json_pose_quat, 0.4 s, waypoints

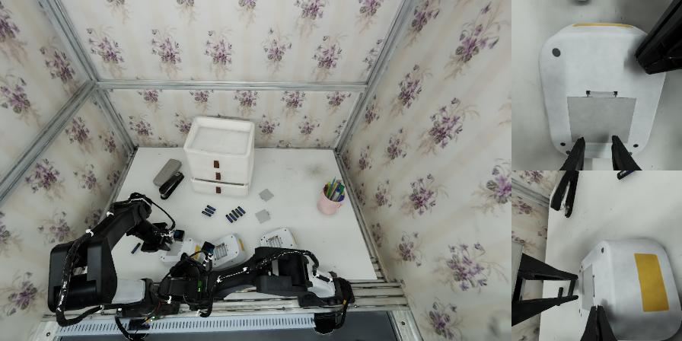R 139 196 65, 79 39 -47, -15 -63 -76, 0. L 185 265 53, -5 -34 -94, -99 15 0, 21. Camera -145 -16 882, 64 -7 -77, -6 -100 3
{"right": {"position": [0.139, 0.196, 0.065], "rotation": [0.351, -0.821, 0.250, -0.376], "gripper": 0.000}, "left": {"position": [0.185, 0.265, 0.053], "rotation": [0.135, 0.644, -0.745, 0.113], "gripper": 0.021}}

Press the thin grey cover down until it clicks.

{"right": {"position": [0.139, 0.197, 0.070], "rotation": [0.352, -0.820, 0.250, -0.375]}, "left": {"position": [0.174, 0.260, 0.038], "rotation": [0.152, 0.637, -0.750, 0.099], "gripper": 0.020}}
